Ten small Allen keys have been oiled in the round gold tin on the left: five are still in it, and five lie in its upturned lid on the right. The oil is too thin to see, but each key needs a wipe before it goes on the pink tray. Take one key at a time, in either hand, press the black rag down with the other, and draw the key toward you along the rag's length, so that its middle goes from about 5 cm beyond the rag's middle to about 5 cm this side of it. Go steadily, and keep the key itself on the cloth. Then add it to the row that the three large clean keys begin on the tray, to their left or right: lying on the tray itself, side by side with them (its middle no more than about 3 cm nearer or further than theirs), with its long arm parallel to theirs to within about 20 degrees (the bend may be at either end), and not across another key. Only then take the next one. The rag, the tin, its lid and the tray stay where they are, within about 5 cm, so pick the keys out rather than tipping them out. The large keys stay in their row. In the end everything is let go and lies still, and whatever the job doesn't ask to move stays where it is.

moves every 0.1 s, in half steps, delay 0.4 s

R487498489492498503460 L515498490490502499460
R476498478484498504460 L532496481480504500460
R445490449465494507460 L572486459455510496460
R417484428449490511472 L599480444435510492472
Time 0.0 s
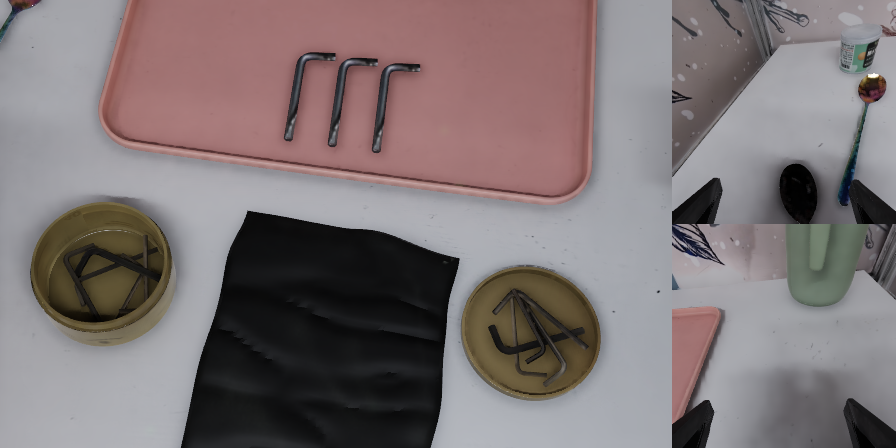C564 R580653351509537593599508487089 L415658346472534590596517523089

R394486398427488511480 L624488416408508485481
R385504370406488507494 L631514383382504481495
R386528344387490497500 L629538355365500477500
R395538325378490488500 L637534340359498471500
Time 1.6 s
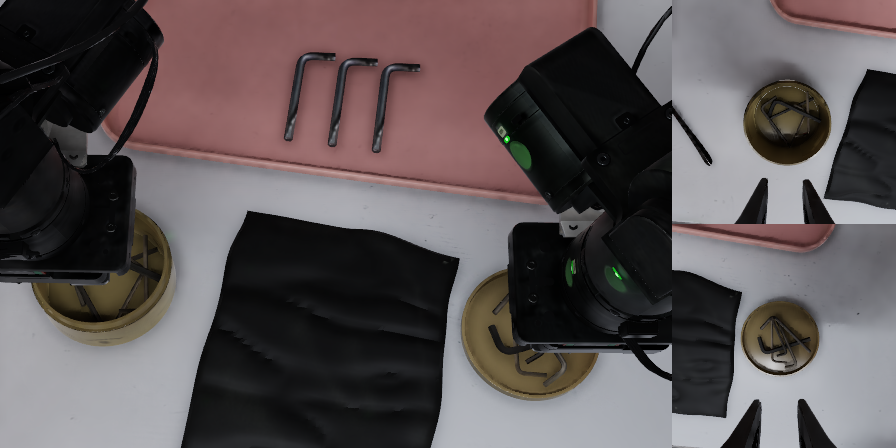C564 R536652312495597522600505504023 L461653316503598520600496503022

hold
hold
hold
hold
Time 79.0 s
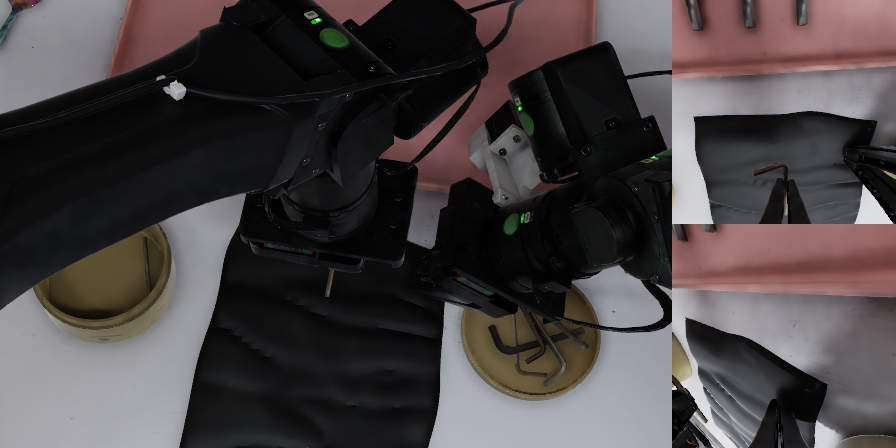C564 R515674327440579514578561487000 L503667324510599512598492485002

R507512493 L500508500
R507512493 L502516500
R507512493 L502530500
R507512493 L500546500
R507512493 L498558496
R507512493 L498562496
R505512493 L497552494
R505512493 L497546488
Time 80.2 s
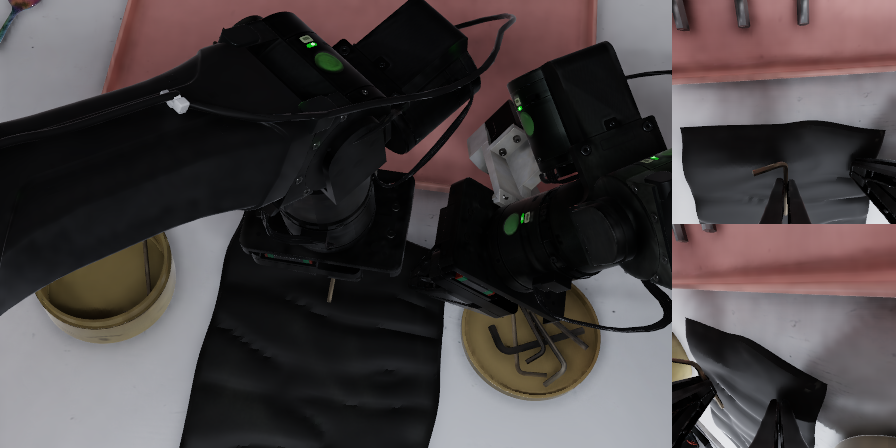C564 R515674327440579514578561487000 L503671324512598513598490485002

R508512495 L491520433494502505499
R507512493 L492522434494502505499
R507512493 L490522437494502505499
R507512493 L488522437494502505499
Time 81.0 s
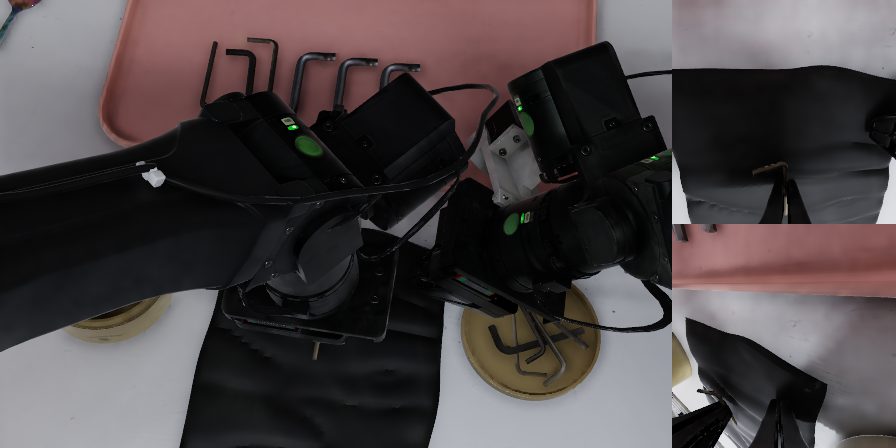C564 R515674327440579514578561487000 L501673314512598514598490485002

R507512493 L486522435496500504499
R507512493 L486522435494500505499
R507512493 L487518447494500505499
R507512493 L488516459495500507499
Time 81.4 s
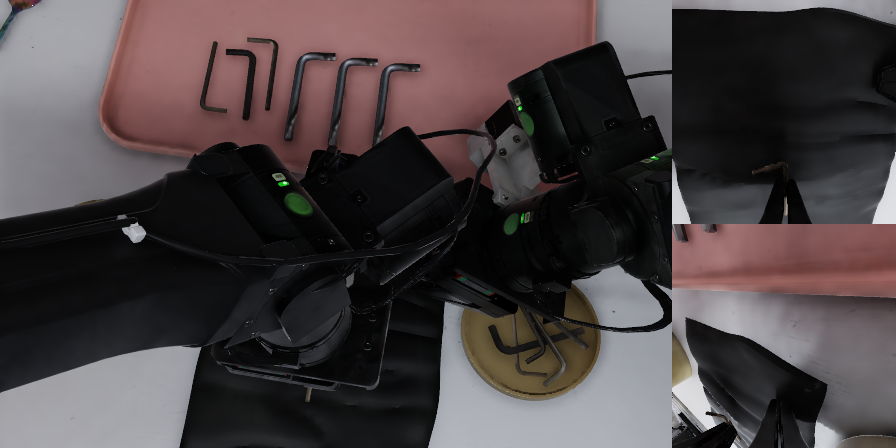C564 R515674327440579514578561487000 L500673306512598514598490485002

R505512493 L489486471494500505499
R507512493 L488456477497500506499
R507512493 L480436498
R507512493 L474428521
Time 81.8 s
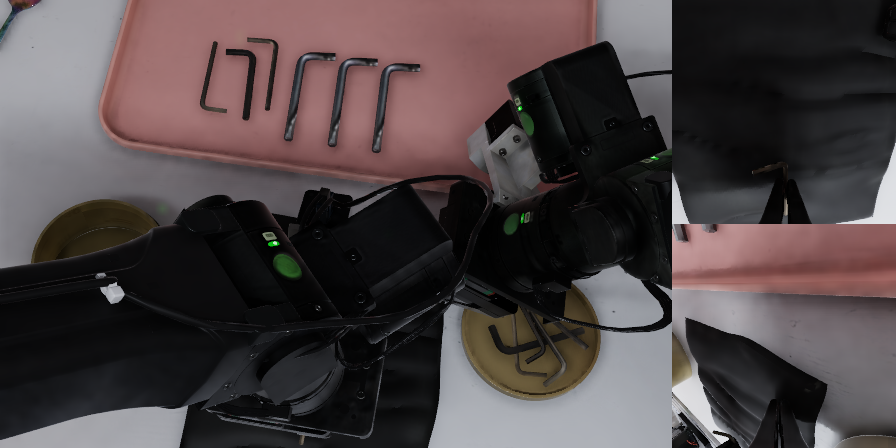C564 R515674327440579514578561487000 L499673299513598514598489485002

R507512493 L458456562498500502499
R507512493 L439488594498502504499
R507512493 L434508629498504504499
R507512493 L444516648498508502499
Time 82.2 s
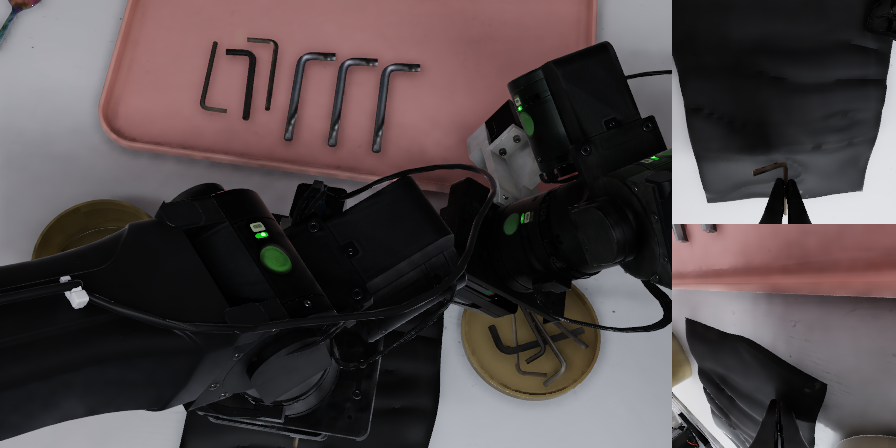C564 R515674327440579514578561487000 L498666298513598514598489486002

R507512493 L453524663498510500499
R507512493 L454530667496512500499
R505512493 L453532661496514500499
R507512493 L457530657496514500499
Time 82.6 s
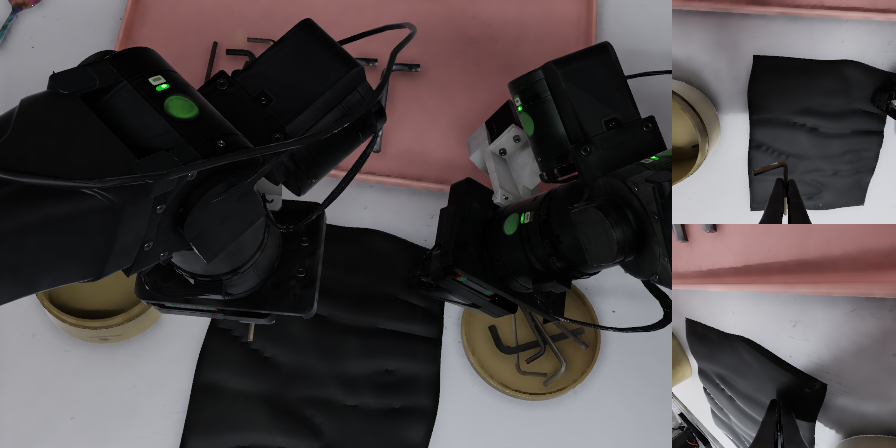C564 R515674327440579514578561487000 L489659317513597518599488492002

R507512493 L464532630494514501499
R507512493 L470534609492514499499
R507512493 L480540562488514501499
R507512493 L489546531486514501499
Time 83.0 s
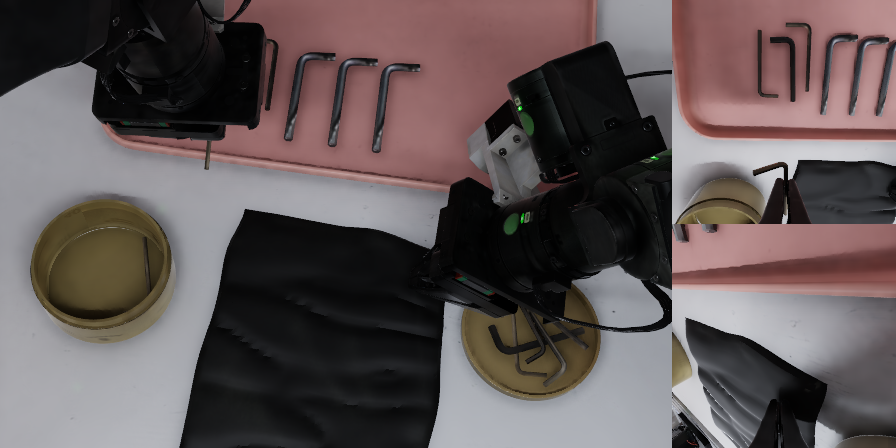C564 R515674327440579514578561487000 L479658348514596523599487495002

R507512493 L496554502486512501499
R507512493 L499560494486510501499
R505512493 L499562494488508501499
R505512493 L498568496488506501499
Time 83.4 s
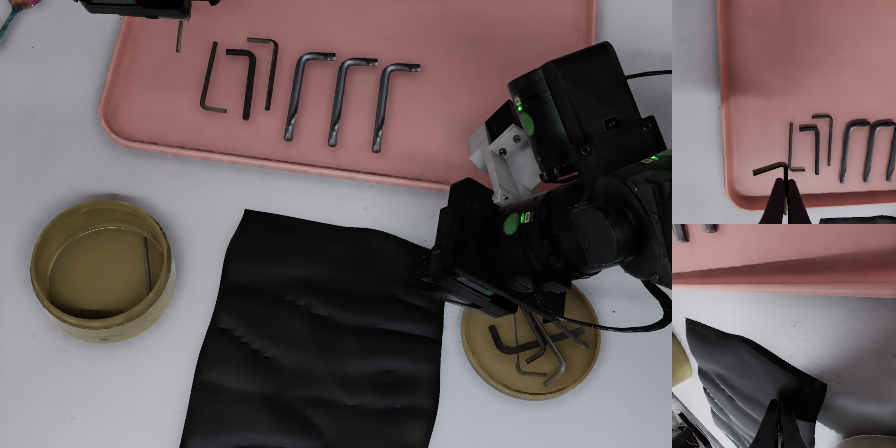C564 R515674327440579514578561487000 L473657369516595526599486493002

R507512493 L498566496488506501499
R507512493 L502564496490506501499
R507512493 L506560495490506499499
R507512493 L506556495490506499499
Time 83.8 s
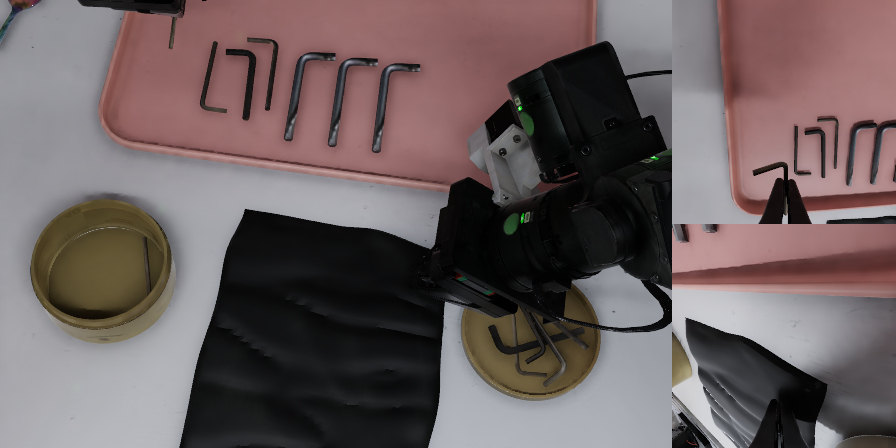C564 R515674327440579514578561487000 L472658370516596525599486491002

R507512493 L508550495492506499499
R507512493 L506550495492506499499
R507512493 L506546495492504501499
R507512493 L504530496494502501499
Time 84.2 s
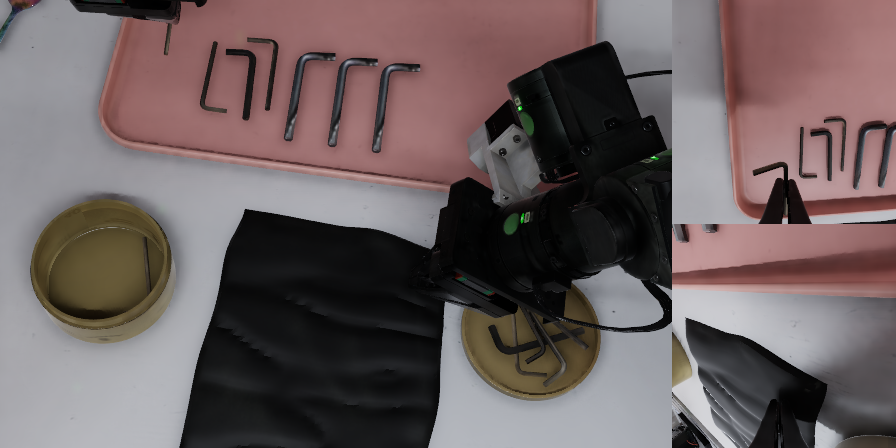C564 R515674327440579514578561487000 L472660370516596524599486491002

R507512493 L502512500
R505512493 L502496500
R505512493 L502492502
R507512493 L500494500
